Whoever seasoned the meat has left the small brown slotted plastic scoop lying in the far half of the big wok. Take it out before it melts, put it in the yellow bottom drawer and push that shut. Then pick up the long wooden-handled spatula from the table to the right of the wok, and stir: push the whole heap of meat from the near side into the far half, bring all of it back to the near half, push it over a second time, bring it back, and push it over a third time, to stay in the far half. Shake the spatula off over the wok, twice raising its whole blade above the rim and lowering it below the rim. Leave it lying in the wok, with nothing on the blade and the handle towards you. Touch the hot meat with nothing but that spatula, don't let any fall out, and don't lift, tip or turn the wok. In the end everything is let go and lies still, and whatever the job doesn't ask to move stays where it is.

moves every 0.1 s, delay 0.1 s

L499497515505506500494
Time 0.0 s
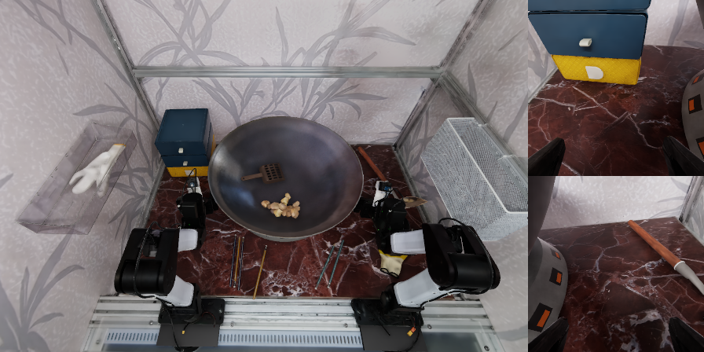C553 R597698376506542591600503491087 L436700382478543588597504522088

L498493530511513500494
L498492529511512500500
L494491533512511500490
L492490536513511501490
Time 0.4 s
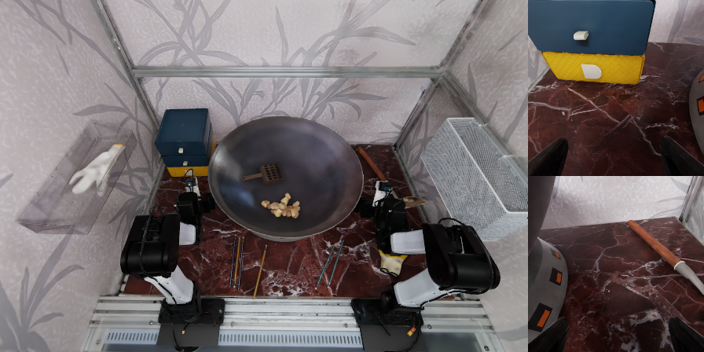C553 R597698376506542591600503491087 L434704386484543589599502517080

L485498539511510501495
L481505536509509501491
L483505534508509501491
L484504531508509501495
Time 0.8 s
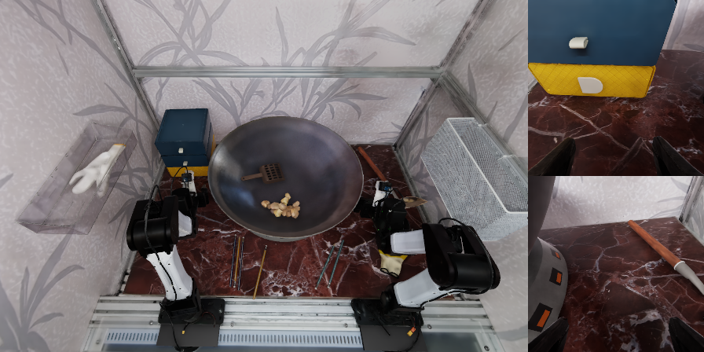C553 R597698376506542591600503491087 L428709397491538592599499510065

L488502526507507501500
L489501520506505501493
L490501516504504501494
L489500514504502502500
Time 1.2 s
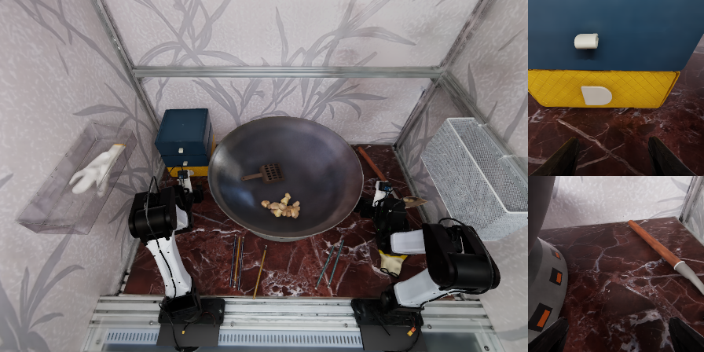C553 R597698376506542591600503491087 L424712404495536593600498506058

L489501512503501502500
L491502510503501502500
L492502509503501501500
L492501508
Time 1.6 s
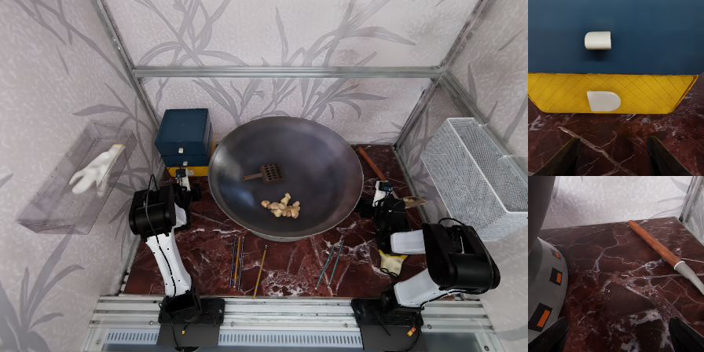C553 R597698376506542591600503491087 L421713406495535593600498507058

L491500508
L491499508503501502500
L493499507503501502500
L495498505
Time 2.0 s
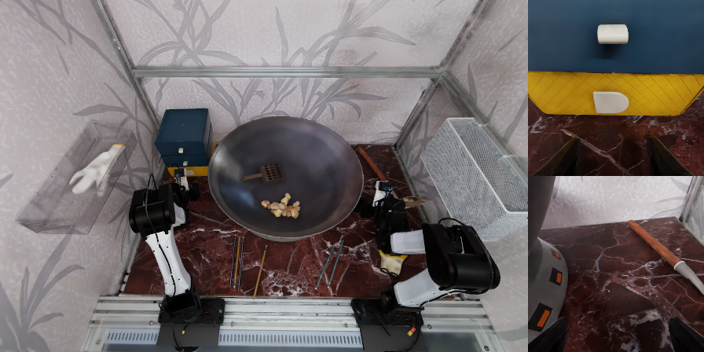C553 R597698376506542591600503491087 L419715408494535593600498507058

L497498504
L498497504
L497497503
L497497503
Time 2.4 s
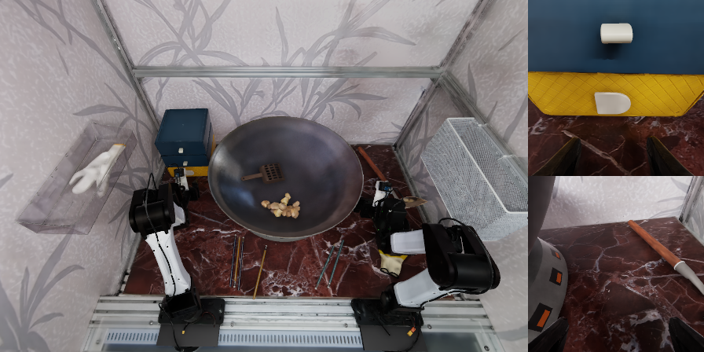C553 R597698376506542591600503491087 L419715408495535594600498507058

L497498503
L499498502
L500498501
hold
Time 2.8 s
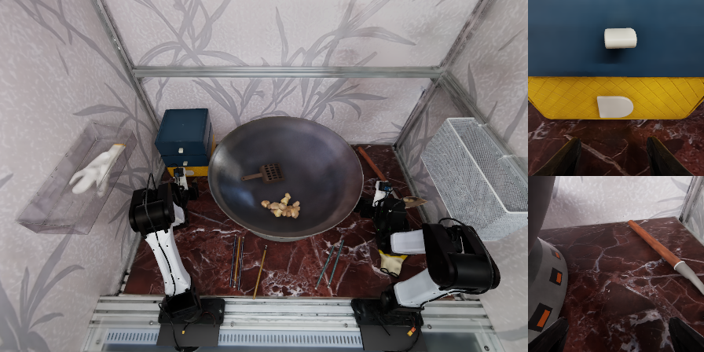C553 R597698376506542591600503491087 L418714409495533594600499506058

hold
hold
hold
L500502510
L500504521
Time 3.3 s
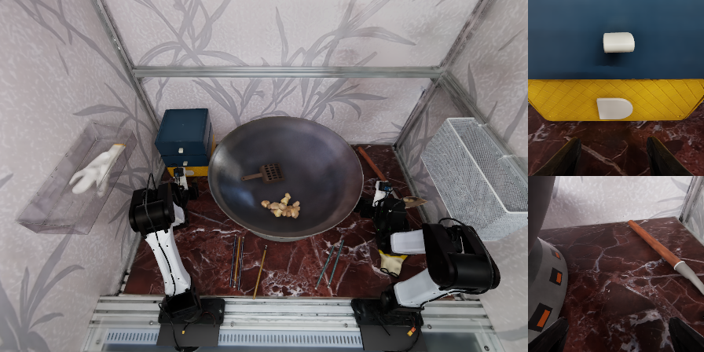C553 R597698376506542591600503491087 L418714409495532594600499506058

L500504527
L502506526497499499500
L503507520495499498500
L505507517495499498500
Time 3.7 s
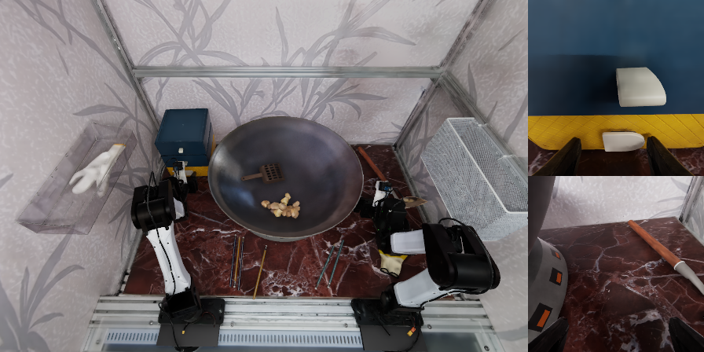C553 R597698376506542591600503491087 L416712418495529596600500505058

L505508510495499498460
L505509506496499498460
L502508502496498498461
L501508501496498498464
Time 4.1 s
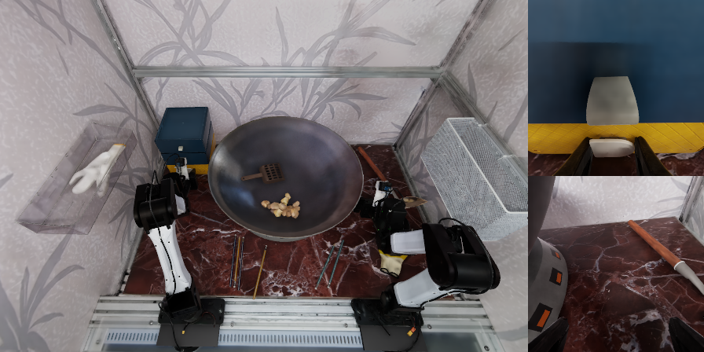C553 R597698376506542591600503491087 L418712421496530595600500505036

L501508501496499498464
L502508501496499498464
L501523496492499499490
L501537491489499499490
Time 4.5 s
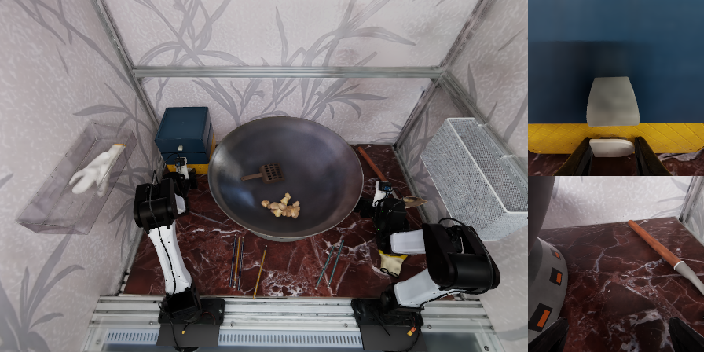C553 R597698376506542591600503491087 L417712421496530595600500505036

L501546488486499499490
L501549480485499499490
L502551473484499499490
L503551465484499499490
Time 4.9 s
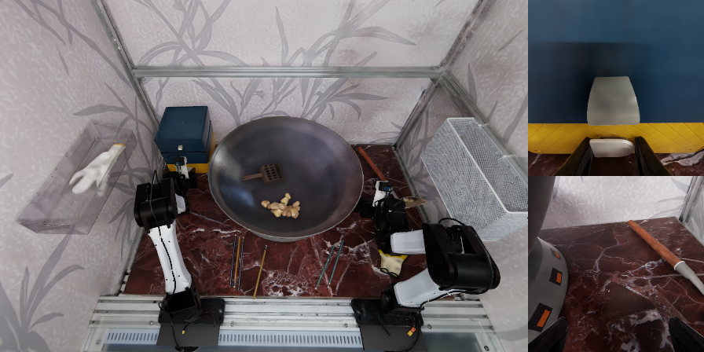C553 R597698376506542591600503491087 L417712422496530595600499505036

L505551458484499499490
L506543454485500499490
L505536451486500499490
L505533446486501499490
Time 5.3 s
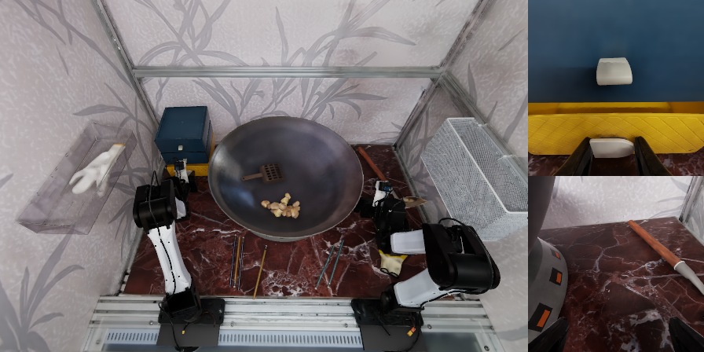C553 R597698376506542591600503491087 L418712415494527596600499506036

L505531443487501499490
L505531441487501499490
L505531441486501499490
L505531441486501499490
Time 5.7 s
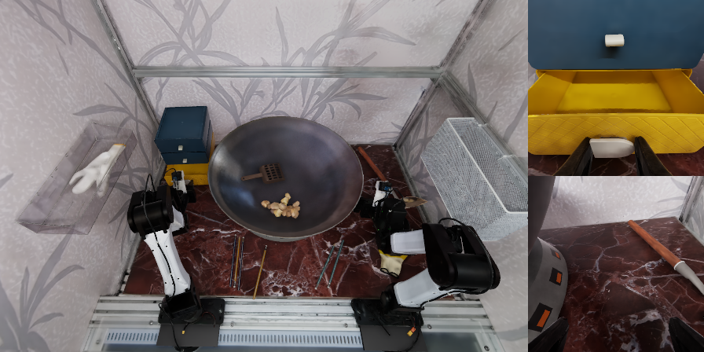C553 R597698376506542591600503491087 L418712404494527596600499506036

L505531441485501499490
L505531440485501499490
L505531441485501499490
L505531454485501500490
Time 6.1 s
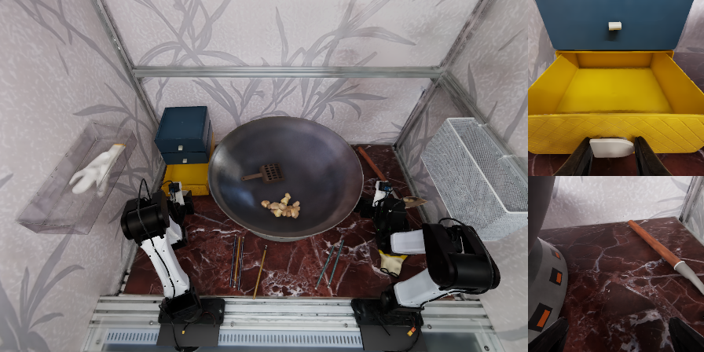C553 R597698376506542591600503491087 L419712390494529596600499506036

L505531457486501500490
L505531459486501500490
L505531456486501500490
L504529462486501500490
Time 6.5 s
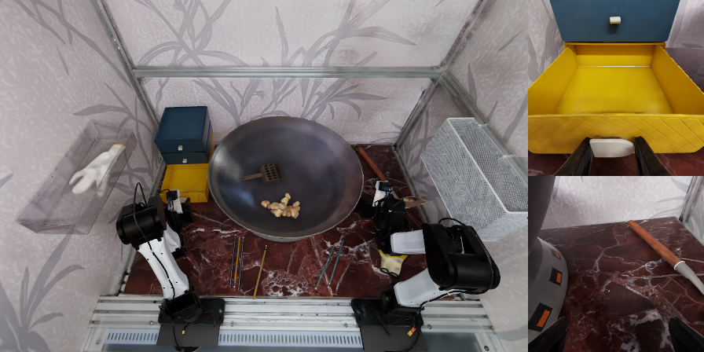C553 R597698376506542591600503491087 L419712382494529596600499506036

L504527470487501500490
L505525476487501500490
L505515480490501500490
L506505482493501500490
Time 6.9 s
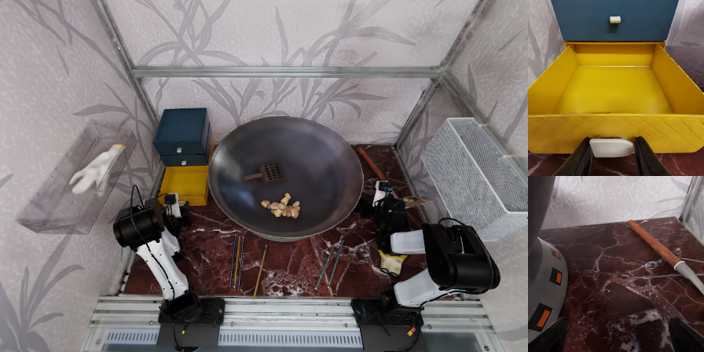C553 R597698376506542591600503491087 L418712379495529595600499506036

L506508482493501500522
L504509485493500500522
L503509488494500500520
L501501492
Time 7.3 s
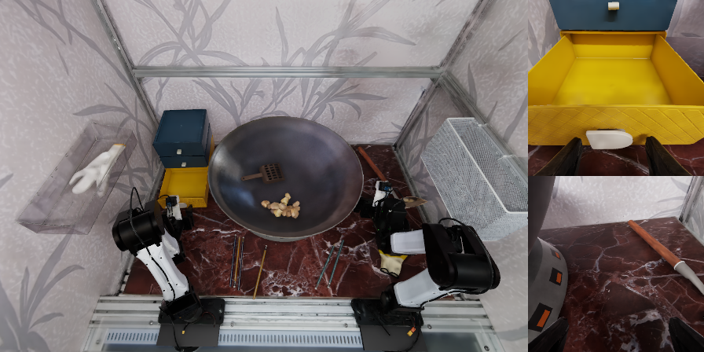C553 R597698376506542591600503491087 L420716375495537593600498506057

L501496494
L500494494
L500494496
L499495498
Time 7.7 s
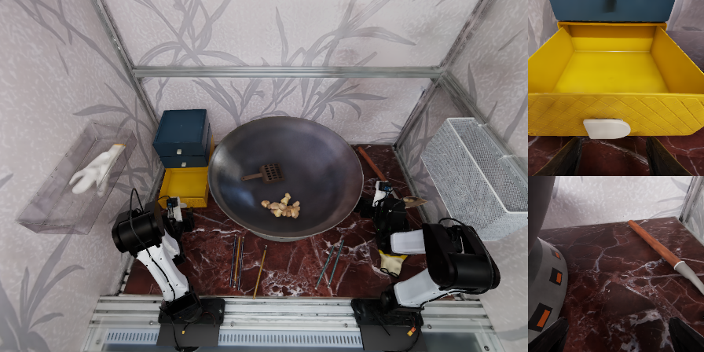C553 R597698376506542591600503491087 L420716374495538592600498506057

L500496500
L500497500
hold
hold
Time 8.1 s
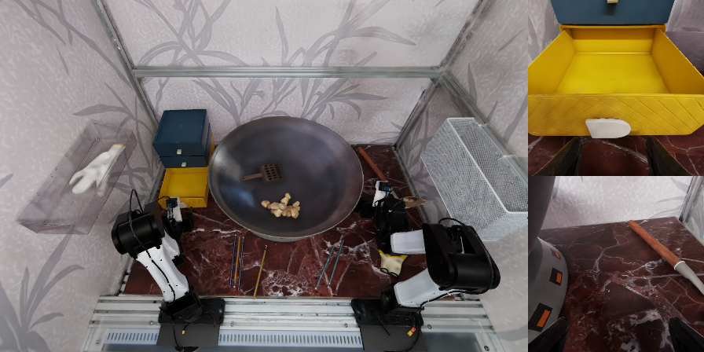C553 R597698376506542591600503491087 L420715373494537593600499506057

hold
hold
hold
hold
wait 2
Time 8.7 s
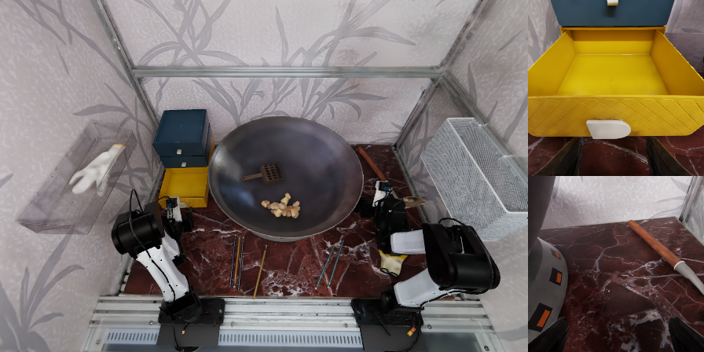C553 R597698376506542591600503491087 L420714373494536593600500506057

hold
L506506491492504498500
L512512482485507497500
L516503478483509499500
L519497478483511499500
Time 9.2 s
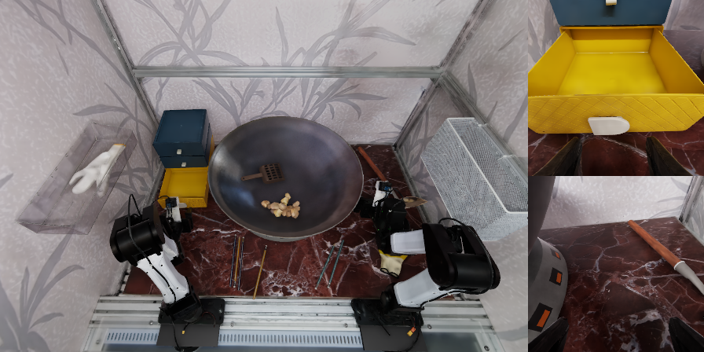C553 R597698376506542591600503491087 L420712371496540591600501503057

L520493480483511500500
L520492482483511500500
L520489488483511501500
L521484492483513502500
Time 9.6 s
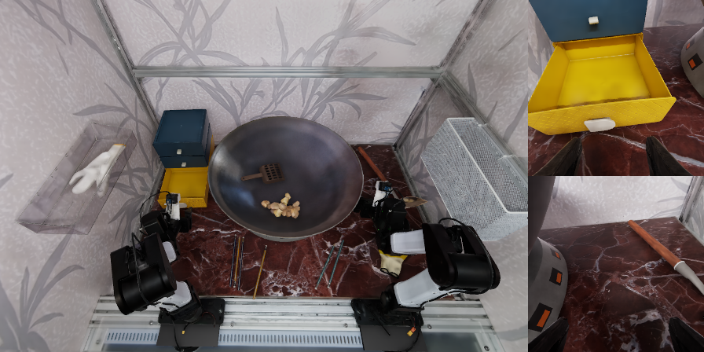C553 R597698376506542591600503491087 L423704367501546589600506496057

L524478495482514503500
L528473496482516504500
L532467499481518506500
L533464500481518508500
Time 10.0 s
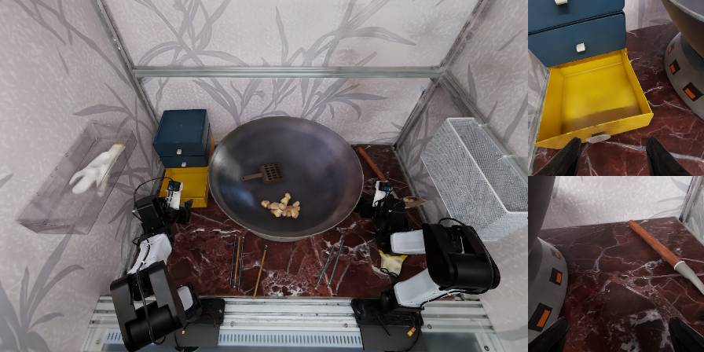C553 R597698376506542591600503491087 L429689369509554584597514481057

L535461505482519511500
L535461508483518513500
L534477512484516513500
L533492513485514513500
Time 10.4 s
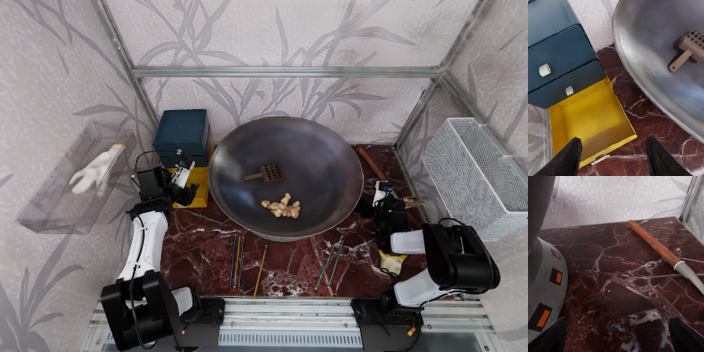C553 R597698376506542591600503491087 L438672375516560578590524463057

L529503510486512512500
L529511511488511512500
L531512514490511512500
L533514517492512511500
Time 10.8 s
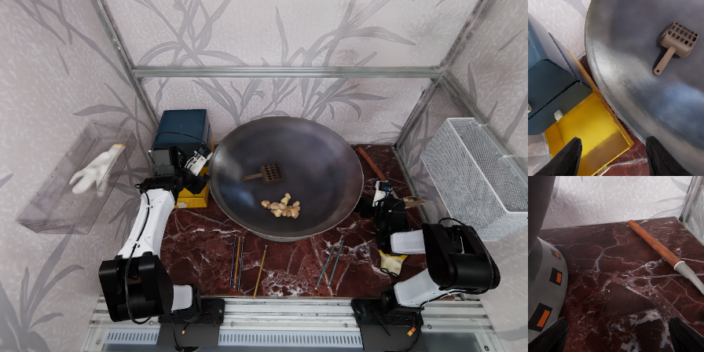C553 R597698376506542591600503491087 L449671381520570569579530447057

L534518517492512511495
L533520516492511511495
L534522515492511511500
L524516510493508509500
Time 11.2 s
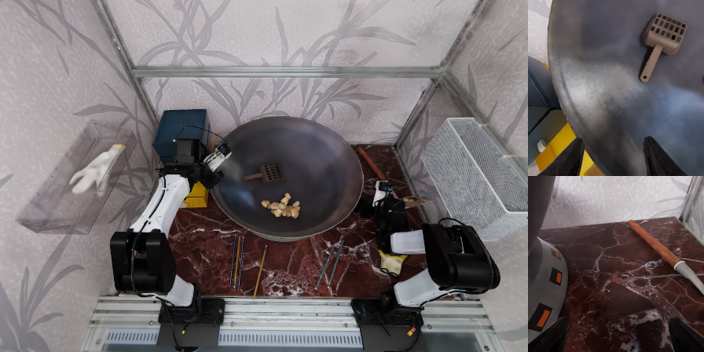C553 R597698376506542591600503491087 L459677386521576562570533436053

L523518509493508509495
L525520509492509509495
L531525512491511510500
L526522506492509508500
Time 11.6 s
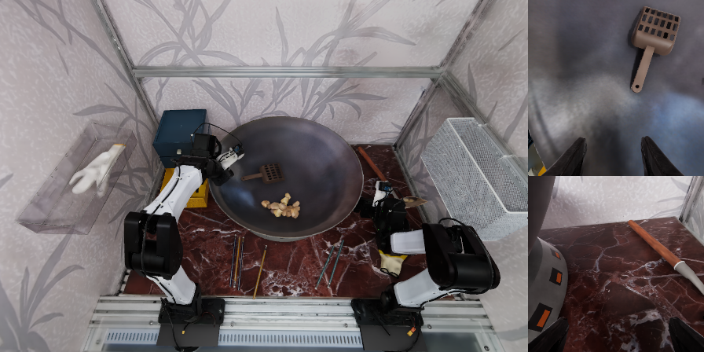C553 R597698376506542591600503491087 L466682391520580556561535428048

L525523505492509509495
L524522505492509509495
L527522510492509509500
L526523506492509508500
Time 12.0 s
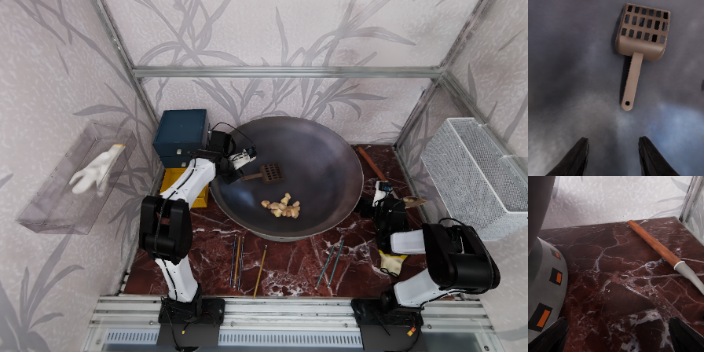C553 R597698376506542591600503491087 L475690395519585549549535420044

L521520502492507507500
L517515501494505505500
L515511502495504504500
L514510501496503503500
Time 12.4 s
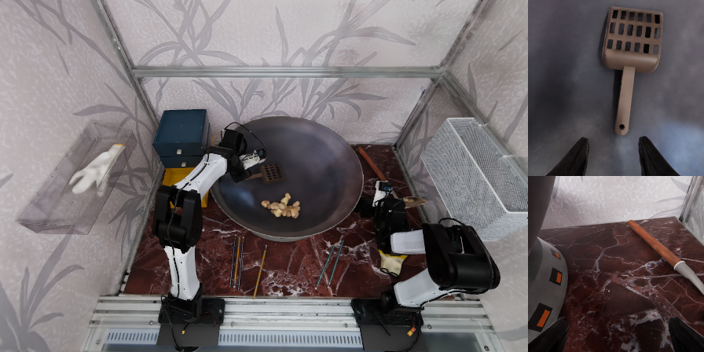C553 R597698376506542591600503491087 L480694397519587546544534417044

L512510500495503503500
L511510499495503503500
L511509500495503503500
L511509499496503503500
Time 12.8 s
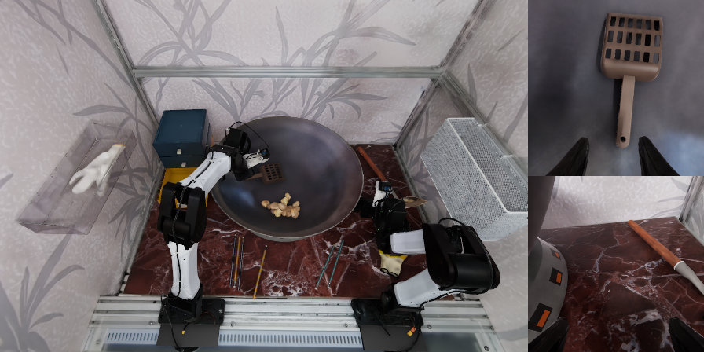C553 R597698376506542591600503491087 L482695399519587545542534416044

L512510498495503503500
L510509496495502502500
L507508496496502502500
L505507494496501502500
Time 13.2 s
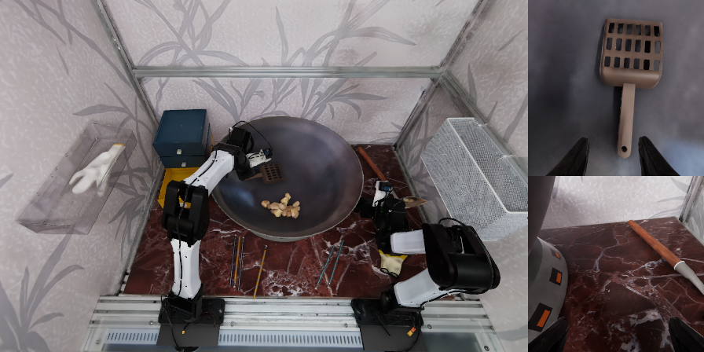C553 R597698376506542591600503491087 L484696401519588544540534415044

L504506494496501502500
L504507494496501502500
L504506494496501502500
L504506495496501502500
L503504496497501501500
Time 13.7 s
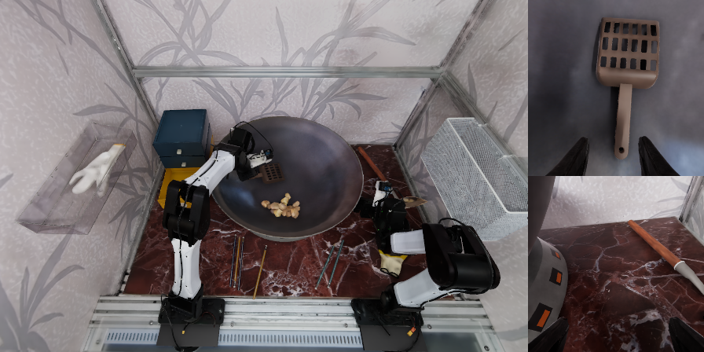C553 R597698376506542591600503491087 L485697400518589542539533414044

L501502498
hold
hold
hold
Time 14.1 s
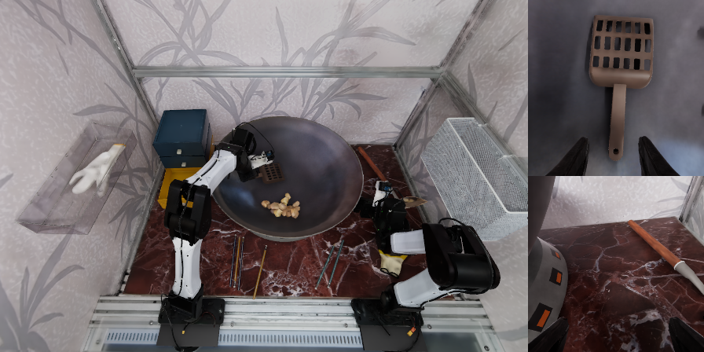C553 R597698376506542591600503491087 L486698399518590540538532413044

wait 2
L504511506
L507519510
L509524513
L510522513502501499500
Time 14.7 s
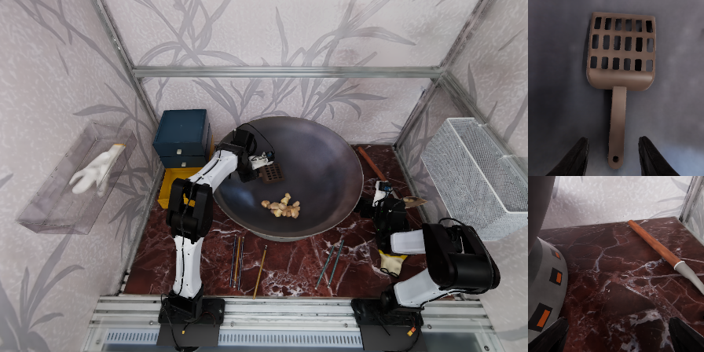C553 R597698376506542591600503491087 L486702400517590539538530413044

L509513512504501498500
L508506512505500498500
L507504511504500498500
L506508509
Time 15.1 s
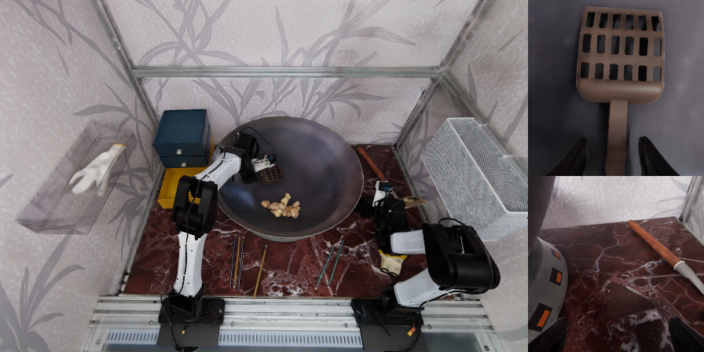C553 R597698376506542591600503491087 L488707402518590539538531413044

L506509507
L506506507
L506503507503500499500
L506503508503500499500
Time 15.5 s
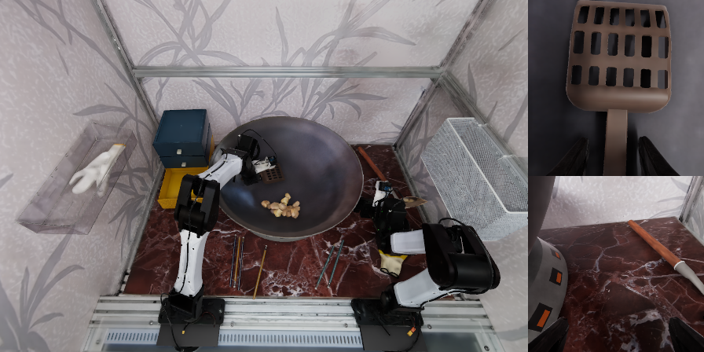C553 R597698376506542591600503491087 L489711403518591539537530412044

L505502507503500499495
L504501506502500499495
L503499505502500499490
L503497505502500499490
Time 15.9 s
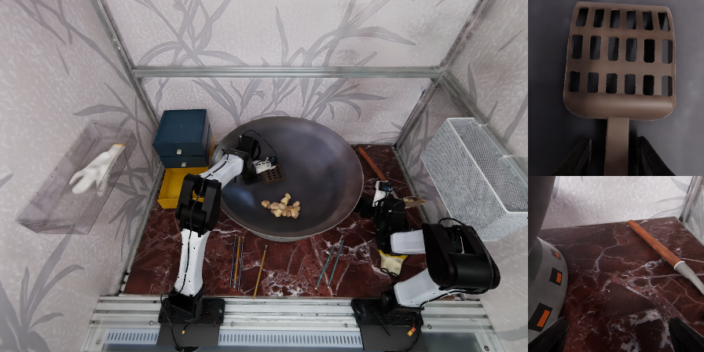C553 R597698376506542591600503491087 L489712404518590539537531412036

L503498504502500499490
L502498503502500499490
L502499502502500499490
L502500501501500499490
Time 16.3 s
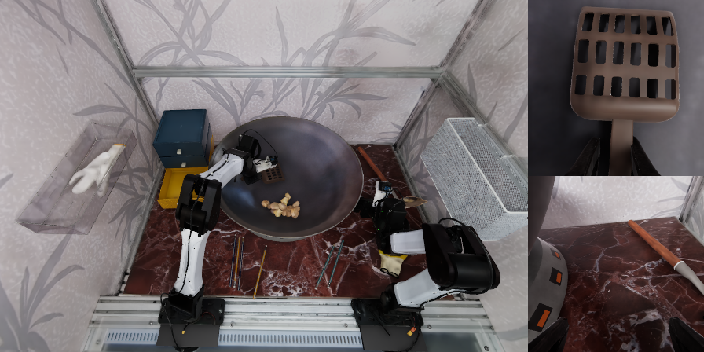C553 R597698376506542591600503491087 L490711405518589541537532413020

L501501500500500500490
L500502498499500500492
L500502498499500500494
L499502498499499500495
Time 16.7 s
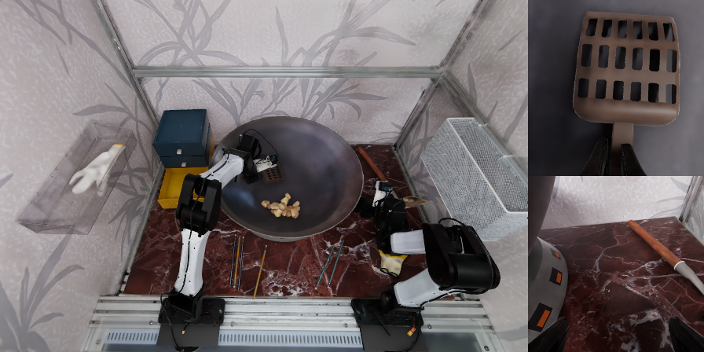C553 R597698376506542591600503491087 L490711406519589541537532413007

L499502499499499500495
L499502499499499500495
L499502498
L499502499499499500505
L499502499
L499502499
L499502499
L499502499
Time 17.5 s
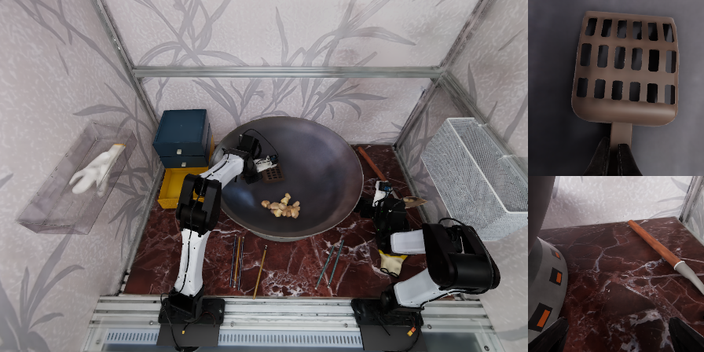C553 R597698376506542591600503491087 L490711406519589541537532413005

L499502499
L499502499
L499501499
L499501499
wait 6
L490489493500495501500
L481477488501490501500
L470460481502485501500
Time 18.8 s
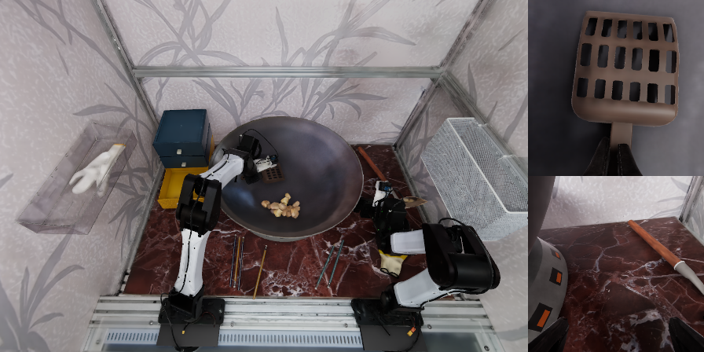C553 R597698376506542591600503491087 L490711405519589541539531413005

L463442478504482501500
L458428481507481500500
L469437492509486499500
L469438492510487498500
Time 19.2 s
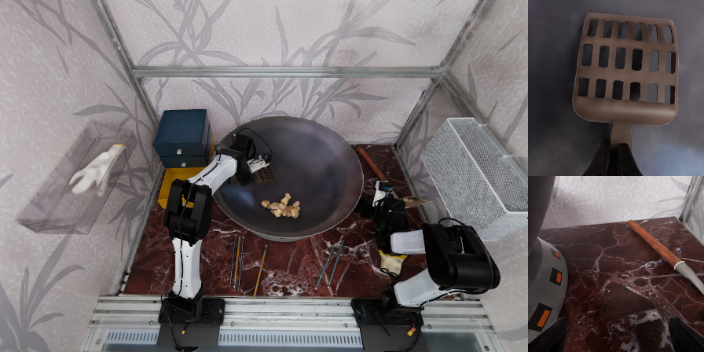C553 R597698376506542591600503491087 L480698397509590543553532421005

L466443488510487498500
L458440483510485499500
L451434483513485498500
L448433485515485497500
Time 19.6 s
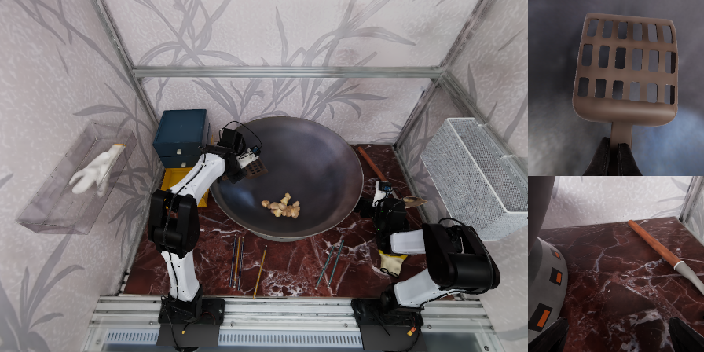C553 R597698376506542591600503491087 L471688393505588547561535429005

L450445485514487497500
L454457486513489498500
L460466488511492499500
L461470489511493499500
